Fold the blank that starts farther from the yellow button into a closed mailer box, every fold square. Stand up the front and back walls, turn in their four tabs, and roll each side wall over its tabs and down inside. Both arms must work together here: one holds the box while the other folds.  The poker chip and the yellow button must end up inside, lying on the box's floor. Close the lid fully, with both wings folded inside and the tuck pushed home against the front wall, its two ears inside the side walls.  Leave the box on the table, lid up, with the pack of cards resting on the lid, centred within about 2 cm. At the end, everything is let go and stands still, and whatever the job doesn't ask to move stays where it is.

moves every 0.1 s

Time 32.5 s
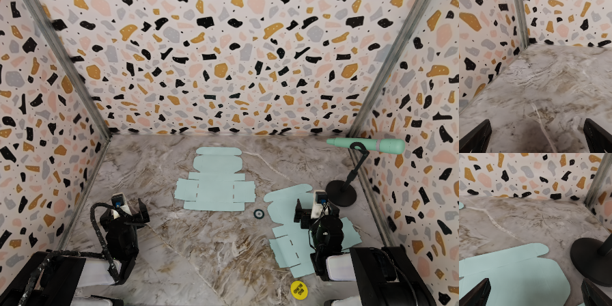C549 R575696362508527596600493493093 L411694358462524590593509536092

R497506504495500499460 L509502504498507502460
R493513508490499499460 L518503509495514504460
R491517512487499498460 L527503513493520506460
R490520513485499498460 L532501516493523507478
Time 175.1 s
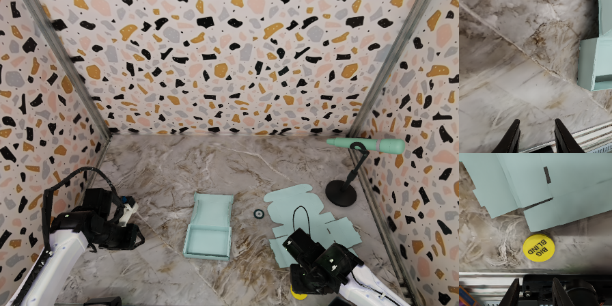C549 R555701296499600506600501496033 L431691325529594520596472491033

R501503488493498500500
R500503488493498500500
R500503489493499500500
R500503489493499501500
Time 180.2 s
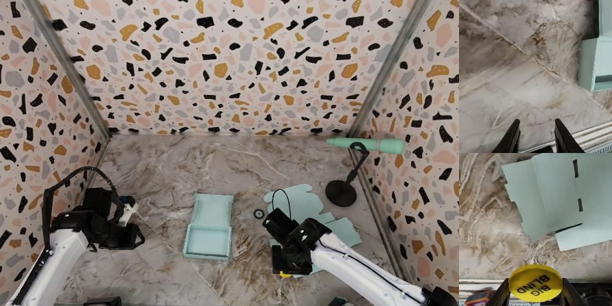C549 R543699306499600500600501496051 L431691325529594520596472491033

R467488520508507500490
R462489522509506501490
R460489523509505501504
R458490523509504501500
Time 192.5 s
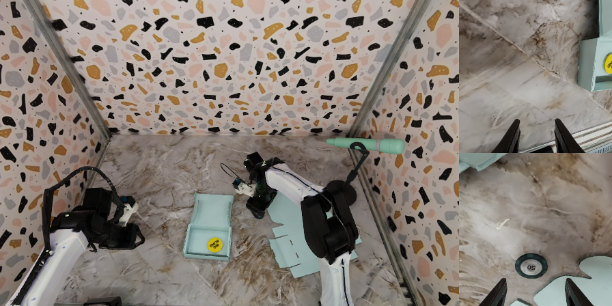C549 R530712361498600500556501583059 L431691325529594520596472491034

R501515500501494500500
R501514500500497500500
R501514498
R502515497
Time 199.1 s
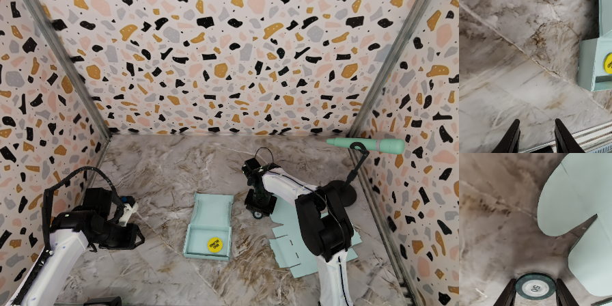C549 R529717360500600498593499463040 L431691325529594520596472491034

R504454487494500498490
R502436490497501499504
R491435494504500500500
R482438494509499501490
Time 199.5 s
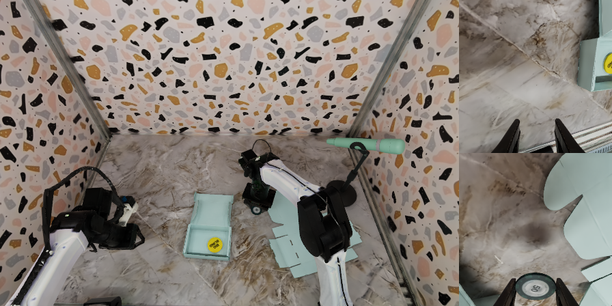C549 R526706359500600495593498464040 L431691325529594520596472491034

R473451487510497501490
R469461485511497500490
R473469487511498500504
R474474487511498499500
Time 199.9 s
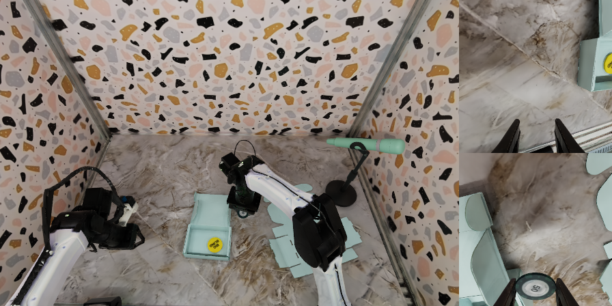C549 R513701352501600500596499471040 L431691325529594520596472491034

R474475488512498500490
R471475489513497500490
R480475496511498502490
R479475497511498502504
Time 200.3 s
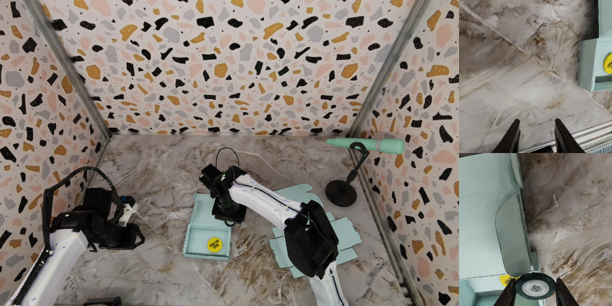C549 R502700345503600505598498478040 L431691325529594520596472491034

R476477495511498502500
R471479492512497501490
R478482494510498500490
R478486493509498499490
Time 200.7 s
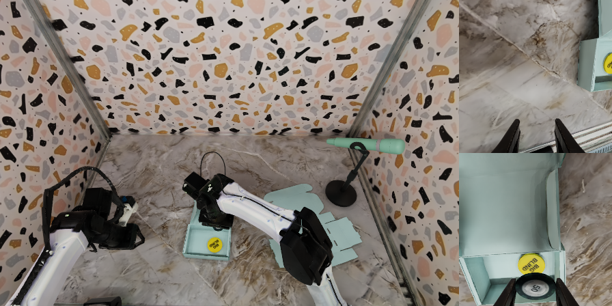C549 R492697340501599511599501484040 L431691325529594520596472491034

R478489493508498498504
R474490492509497498500
R470493491509496500490
R467497491509495502490
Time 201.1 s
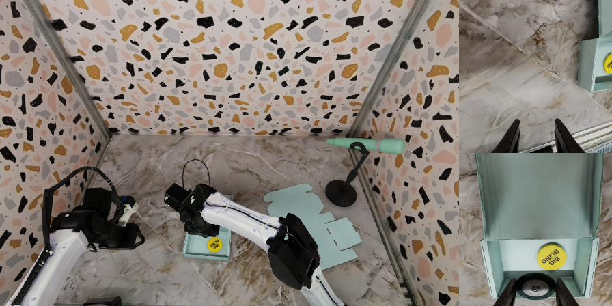C549 R481699335501599515600500490040 L431691325529594520596472491034

R478496500508498503490
R486502509508500503504
R491506514507501504500
R495514517507501503490
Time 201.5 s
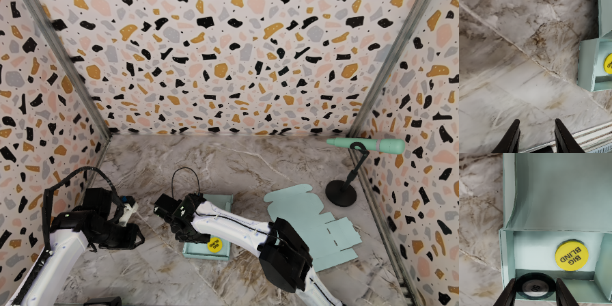C549 R475703332499598518600502494040 L431691325529594520596472491034

R500520515506501501490
R501515514505501501490
R501510515505501501504
R500505516506501502500
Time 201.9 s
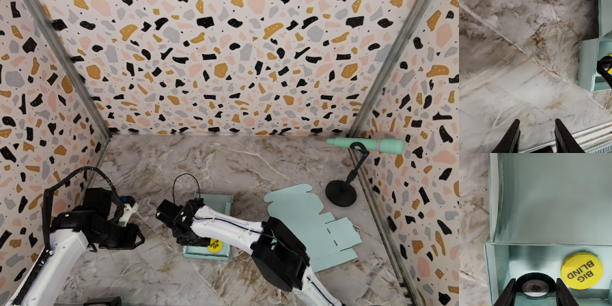C549 R475711333499598518600502494040 L431691325529594520596472491034

R501505515505502502490
R504506514505502501490
R504503514505502500490
R506501513504501500504
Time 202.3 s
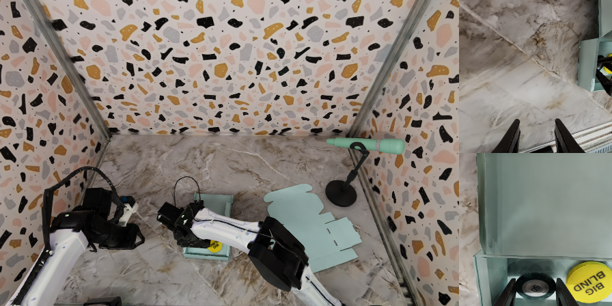C549 R474715333499598518600503494040 L431691325529594520596472491034

R507500513504501499500
R510500512503502498490
R510500511503502498490
R510498512503502498490
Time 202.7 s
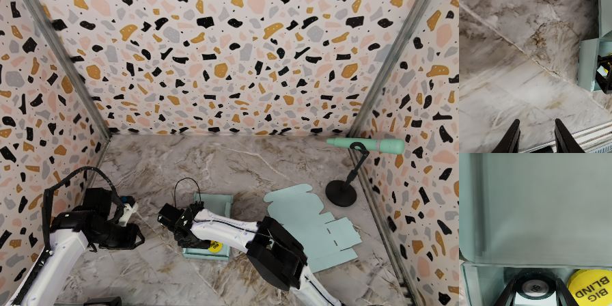C549 R475716333499598518600502494040 L431691325529594520596472491034

R509496512504502499504
R509496512504501499500
R509496512504501499490
R509496512504502499490
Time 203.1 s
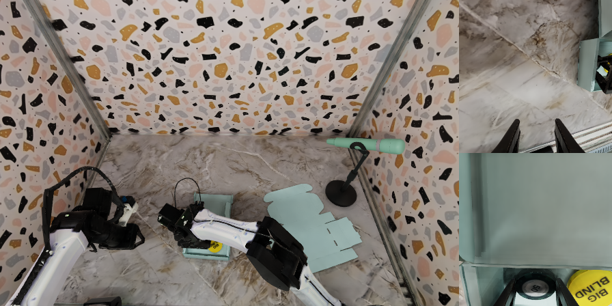C549 R475716333499598518600502494040 L431691325529594520596472491034

R509496512504502499490
R509496512504502499504
R509496512504501499500
R506496507501501500514
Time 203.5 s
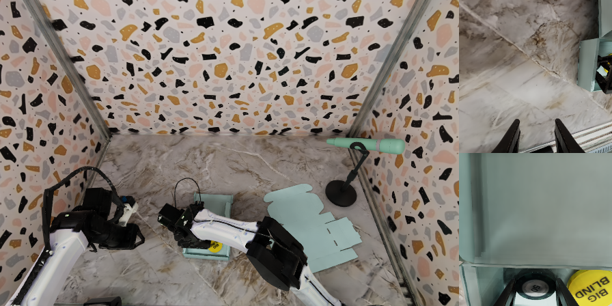C549 R475716333499598518600502494041 L431691325529594520596472491034

R503497502499501500507
R501497501
R500496501
R505484500499500498500
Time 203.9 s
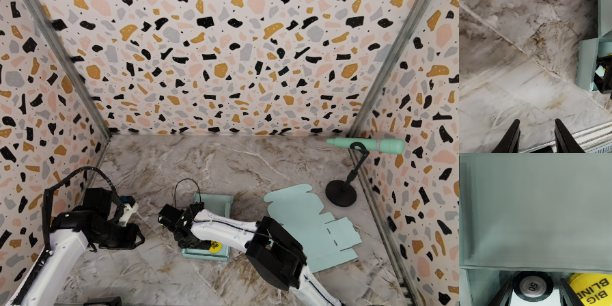C549 R475717333500599517600501494047 L431691325529594520596472491034

R512474499498501496500
R514458502499501497500
R515445506
R522437514502499501500
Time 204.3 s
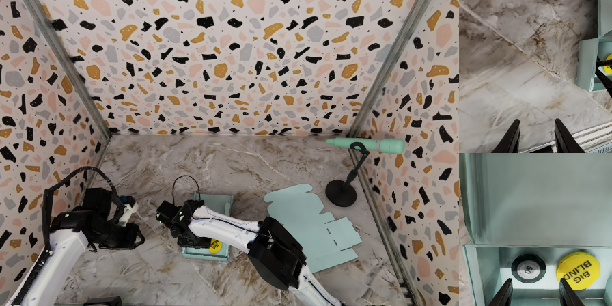C549 R476711332503599514600497494047 L431691325529594520596472491034

R529433520503498502500
R539438527503498501500
R541444532503498501500
R537454528503498501500
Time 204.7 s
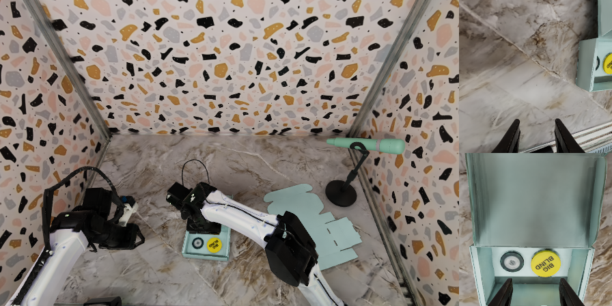C549 R484700337504599514600497494047 L431691325529594520596472491034

R534466530503497499500
R531472534503496498500
R528475536503496498500
R527482541503497498500
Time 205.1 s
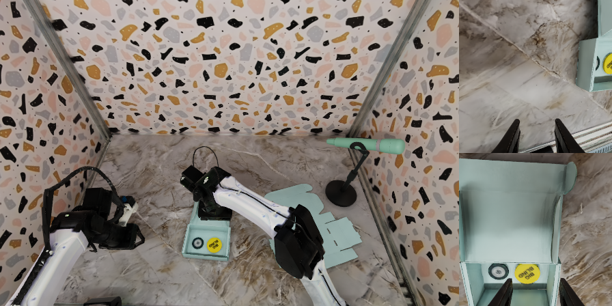C549 R494695348505599514600496495047 L431691325529594520596472491034

R528493542502498496500
R525500536501498495500
R518505533503500498500
R510505530506501503500
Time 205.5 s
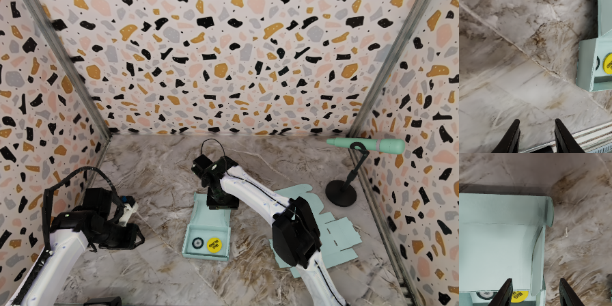C549 R499698357507599512600493495047 L431691325529594520596472491034

R505500525507501504500
R505504517506501504500
R506505511505500504500
R508507507504500503500
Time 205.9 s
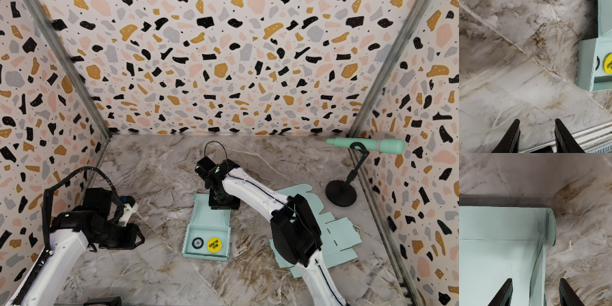C549 R500705359507599513600494494047 L431691325529594520596472491034

R506498508505500504500
R504488509506501505500
R505483508506501504500
R508481506505501503500
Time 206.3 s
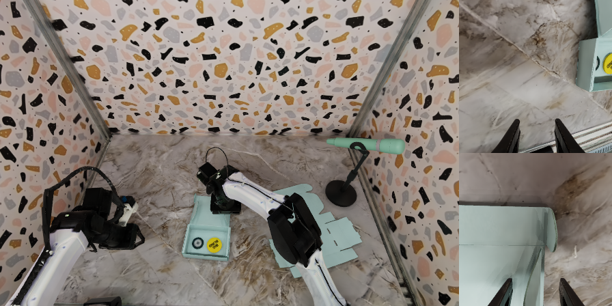C549 R501711358507599512600494495047 L431691325529594520596472491034

R510479504504501503500
R511479504504501502500
R510478504504501502500
R508478505504501502500
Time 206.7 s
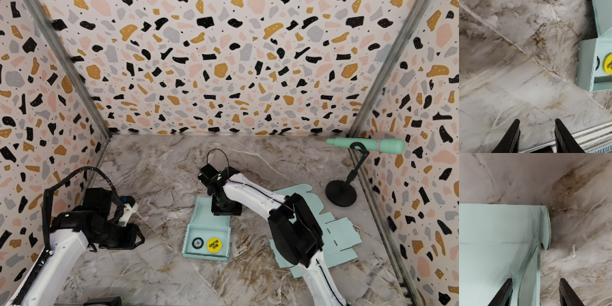C549 R502711357507599511600493495047 L431691325529594520596472491034

R508478506504501503500
R508477506504501503500
R507477506504501503500
R507476506504501503500
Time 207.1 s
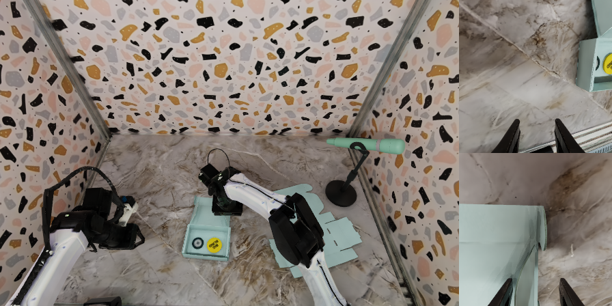C549 R503710358507599512600494494047 L431691325529594520596472491034

R505478506504500502500
R504485504503500501500
R502494501
hold
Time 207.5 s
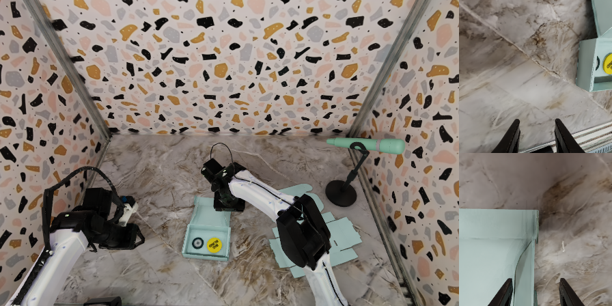C549 R503705359504599515600497493047 L431691325529594520596472491034

R501502500
R501502501
R501502501
R500502501
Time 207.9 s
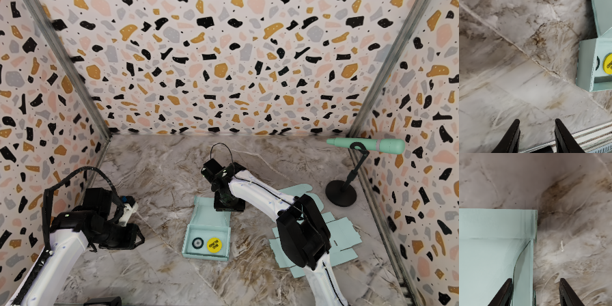C549 R504705359505599515600496493047 L431691325529594520596472491034

R500502501
R500502501
R499502500
R499502500
R499502500
R499502500
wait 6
R497504501499500502500
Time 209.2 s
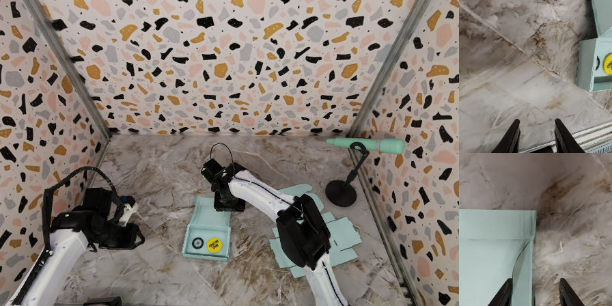C549 R504705359506599515600495493047 L431691325529594520596472491034

R495506502499501504500
R494505502499501505500
R495507502498501505500
R496510501497501505500
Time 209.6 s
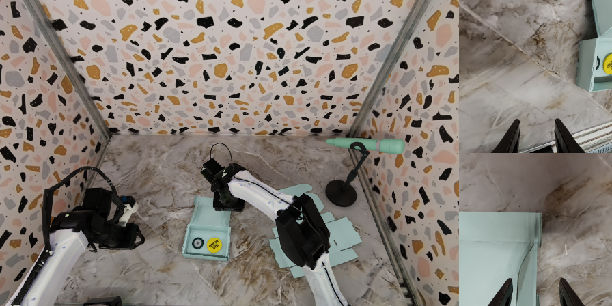C549 R503706360504599516600497494047 L431691325529594520596472491034

R498513500497502505500
R499512500497502504500
R501511498496501503500
R502509498497501502500
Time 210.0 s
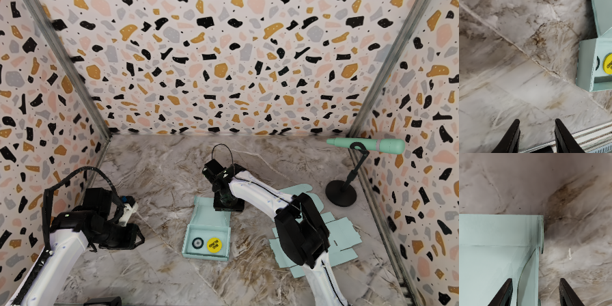C549 R502708360501599514600500493047 L431691325529594520596472491034

R502508498497501502500
R502507497497501501500
R501506497497501501500
R501505498498501501500
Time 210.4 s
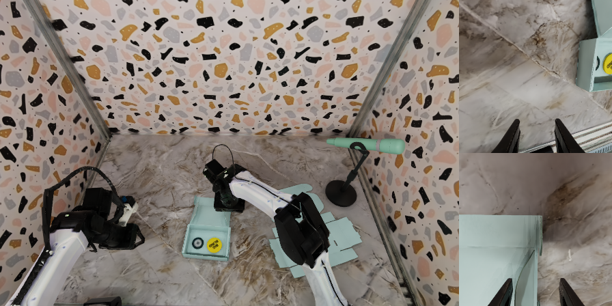C549 R503709360502599514600499492047 L431691325529594520596472491034

R501505498
R501504498
R501504498
R501502498
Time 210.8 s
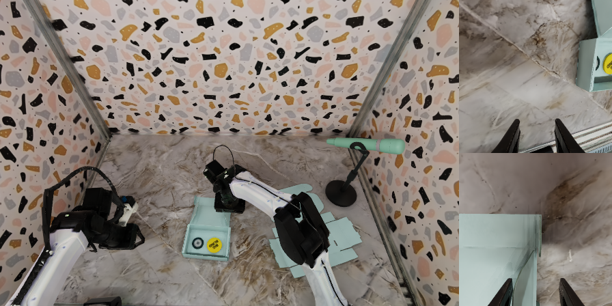C549 R503710360501599512600500492047 L431691325529594520596472491034

hold
hold
hold
R500499500500500501460
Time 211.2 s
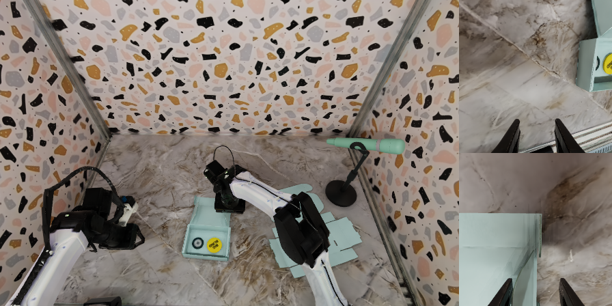C549 R503711359501599512600500492037 L431691325529594520596472491034

R500499500500500500460
R500499500500500500473
R500498501500500500494
R500498501
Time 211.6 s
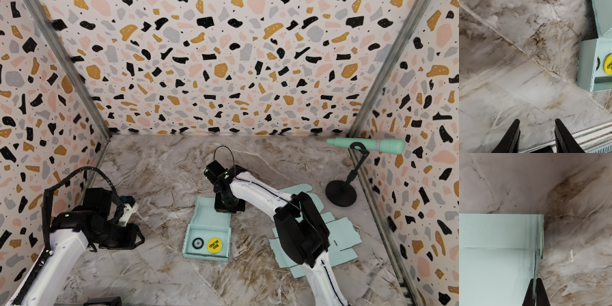C549 R503711359500599512600501492001 L431691325529594520596472491034

R500498501
R501498501
R500498500
R500498500
R500498501
R499498501
R499498501
hold
